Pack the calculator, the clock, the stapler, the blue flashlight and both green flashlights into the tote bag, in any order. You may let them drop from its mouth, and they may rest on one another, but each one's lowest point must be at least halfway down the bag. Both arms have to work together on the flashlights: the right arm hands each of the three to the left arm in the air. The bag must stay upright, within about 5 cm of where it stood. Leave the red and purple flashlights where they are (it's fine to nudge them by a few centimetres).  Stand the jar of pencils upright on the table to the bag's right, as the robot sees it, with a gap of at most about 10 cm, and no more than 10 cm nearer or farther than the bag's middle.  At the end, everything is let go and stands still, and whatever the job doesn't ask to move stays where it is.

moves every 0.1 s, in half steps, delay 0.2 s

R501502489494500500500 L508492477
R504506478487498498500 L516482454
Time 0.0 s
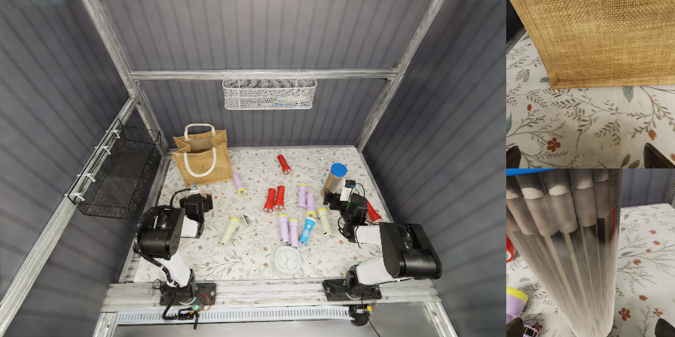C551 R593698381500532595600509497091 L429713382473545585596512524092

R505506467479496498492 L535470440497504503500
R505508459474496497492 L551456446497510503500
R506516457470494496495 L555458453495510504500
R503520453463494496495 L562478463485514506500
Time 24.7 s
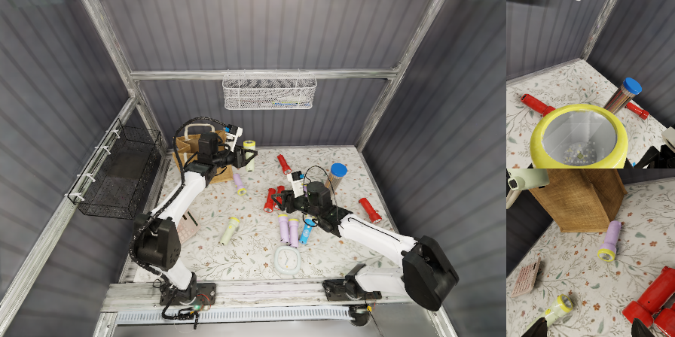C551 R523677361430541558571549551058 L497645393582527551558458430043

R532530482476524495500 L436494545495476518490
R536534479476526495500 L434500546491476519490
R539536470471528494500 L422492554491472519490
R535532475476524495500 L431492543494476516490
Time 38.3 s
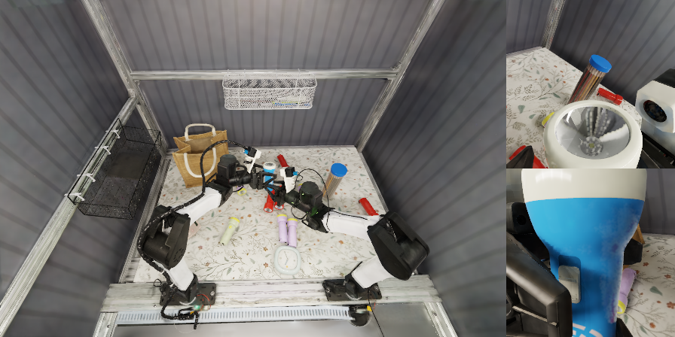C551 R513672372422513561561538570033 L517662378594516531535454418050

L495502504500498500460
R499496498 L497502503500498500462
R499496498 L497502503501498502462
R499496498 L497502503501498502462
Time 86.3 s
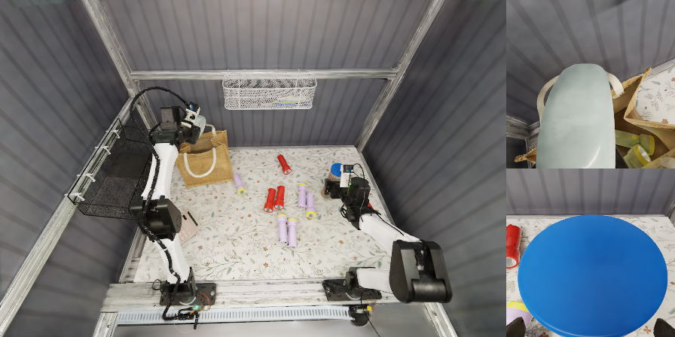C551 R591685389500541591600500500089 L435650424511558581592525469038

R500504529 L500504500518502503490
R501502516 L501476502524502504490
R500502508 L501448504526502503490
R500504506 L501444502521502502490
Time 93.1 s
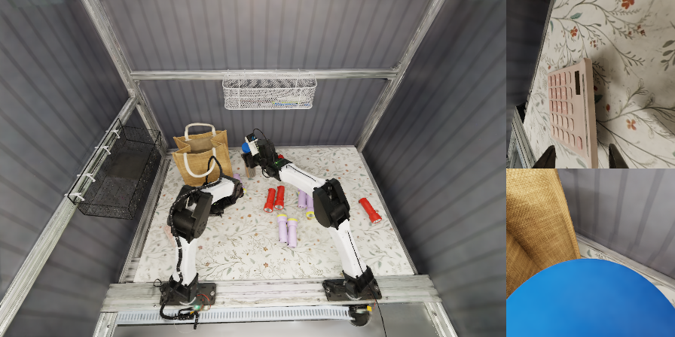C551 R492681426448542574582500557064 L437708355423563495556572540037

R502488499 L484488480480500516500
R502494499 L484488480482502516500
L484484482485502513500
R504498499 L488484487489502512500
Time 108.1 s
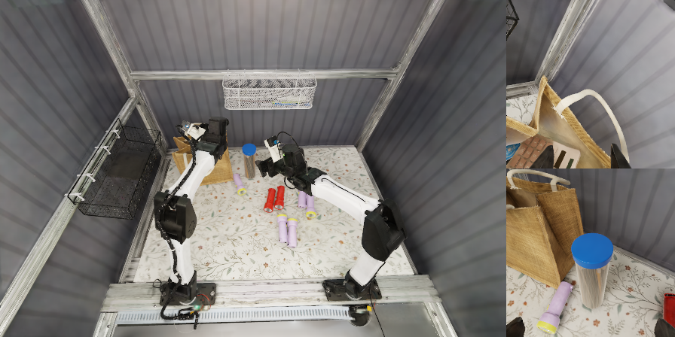C551 R511660397447540575582500558091 L436645420435528570551447568040

L510476493492502502500
L514456490489512505505
L514444492486522508505
L510468493476534511509
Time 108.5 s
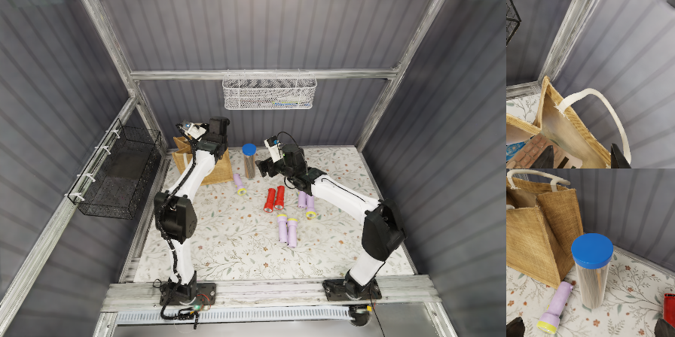C551 R511660397447540575582500558091 L438642419435529570552449569042

L511480495473544514506
L512486497473548514509
L506498500473550514506
L506508505471550515509
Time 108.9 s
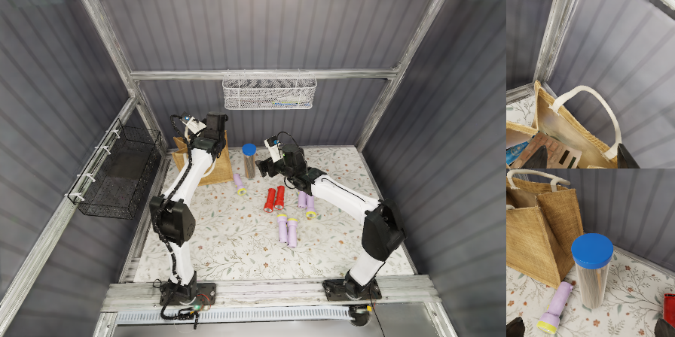C551 R511660397447540575582500558091 L440638418445532577566460564053

L510516507469552515506
L514518504469554515509
L515514502469554515507
L514508498471554515509
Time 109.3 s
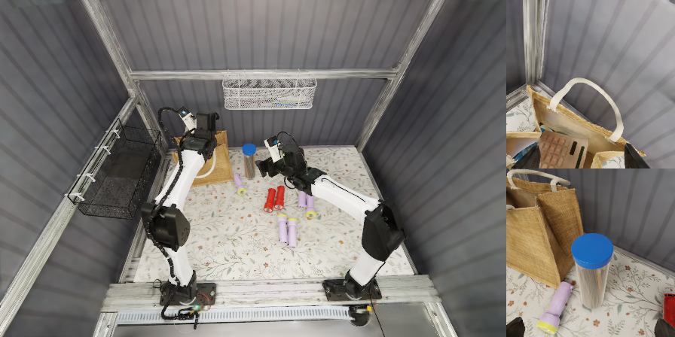C551 R511660397447540575582500558091 L440638418459539583580472553064

L514502498473554514506
L514492498475554514509
L516490497477554513507
L516498499475554514509
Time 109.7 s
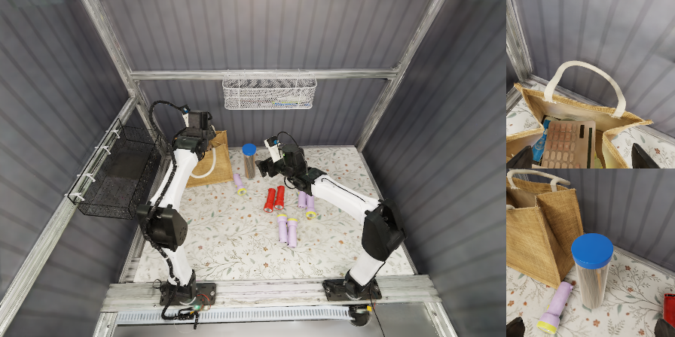C551 R511660397447540575582500558091 L440640417475549583592486536075

L517518501470554513506
L516532506468552513508
L516544506466550512505
L516546504469542509505
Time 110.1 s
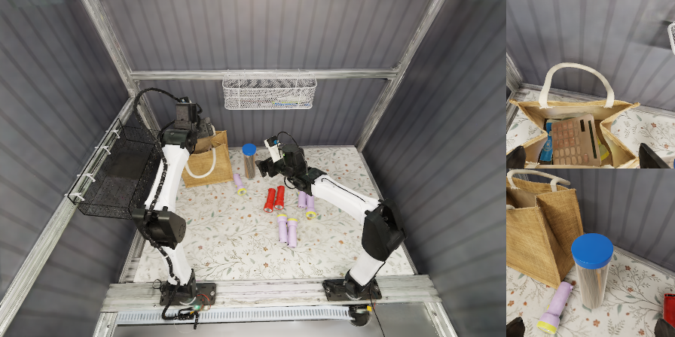C551 R511660397447540575582500558091 L441634416490554583599495516086

L515540500474534505500
L512536499480524504500
L507530502487516499500
L504526505491510498500
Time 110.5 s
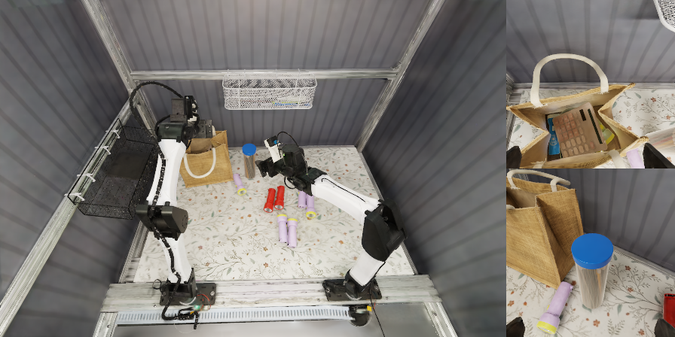C551 R511660397447540575582500558091 L442637416499563578600501501091

L501524510493506496500
L499522511494506495500
L499518511495504497500
L500510508
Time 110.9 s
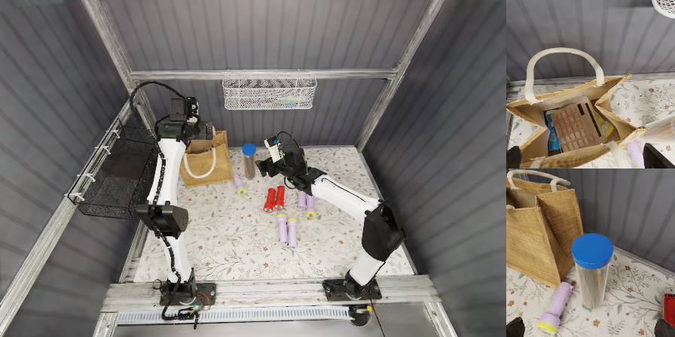C551 R511660397447540575582500558091 L443639416501565576600501497091

L503502503
L502496501
L500494500
L500494500
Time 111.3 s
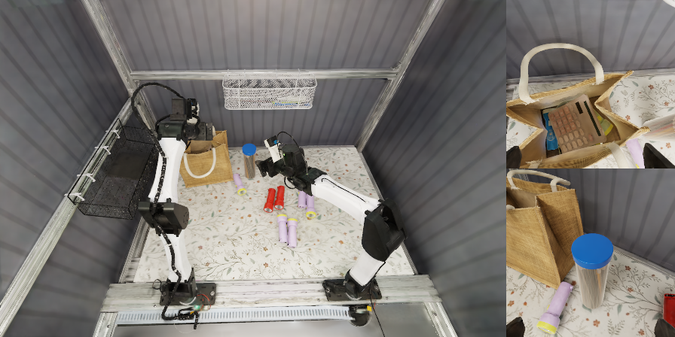C551 R511660397447540575582500558091 L443641417503566575600500496091

L500494500
L500496500
hold
hold
hold
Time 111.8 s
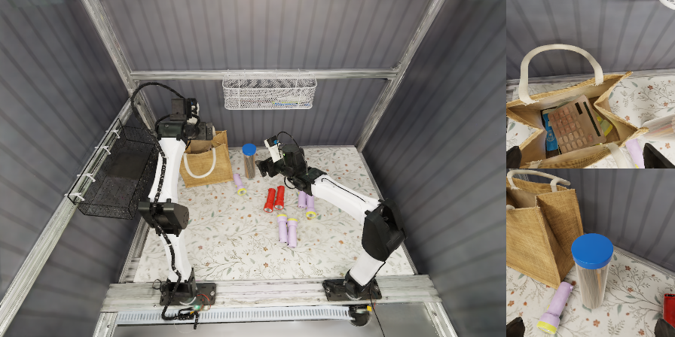C551 R511660397447540575582500558091 L443640417503566575600500496091

hold
hold
hold
hold
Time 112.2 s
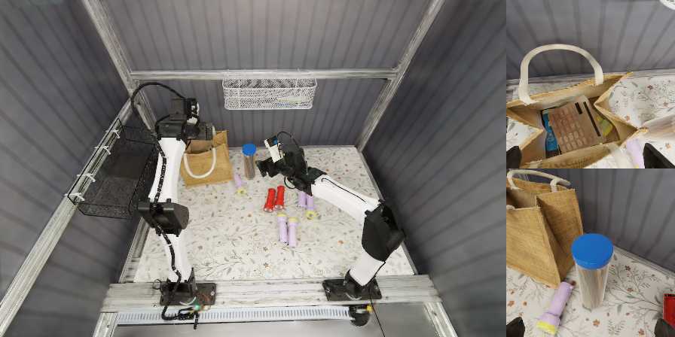C551 R511660397447540575582500558091 L443640417503566575600500496091

hold
hold
hold
hold
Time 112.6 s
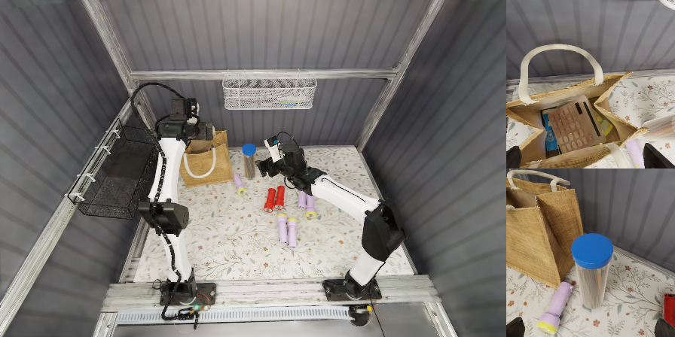C551 R511660397447540575582500558091 L443640417503566575600500496091

hold
hold
hold
hold
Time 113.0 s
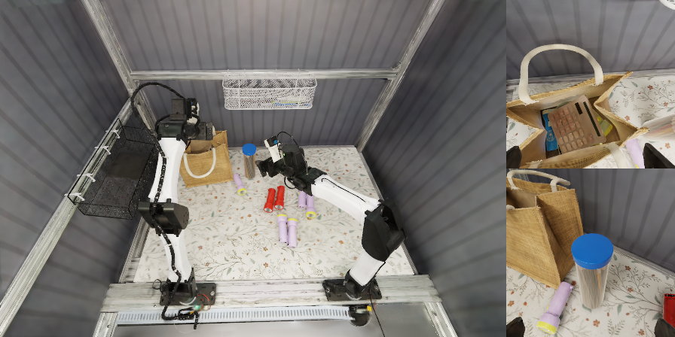C551 R511660397447540575582500558091 L443640417503566575600500496091

done
